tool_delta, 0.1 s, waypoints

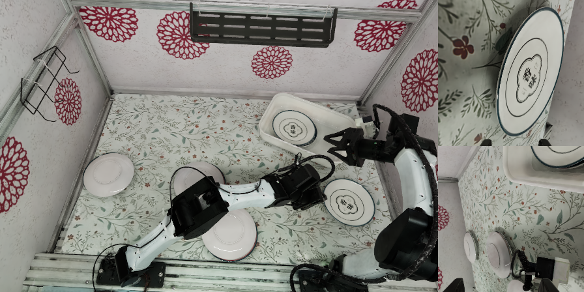R 356 670 457, -66 55 52, 52 83 -22, 51. L 348 833 347, 79 61 10, 60 -79 8, 32. Camera 900, 1 83 56, 100 -2 0

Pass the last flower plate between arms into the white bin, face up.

R499501500500501500501 L500497528500501500499
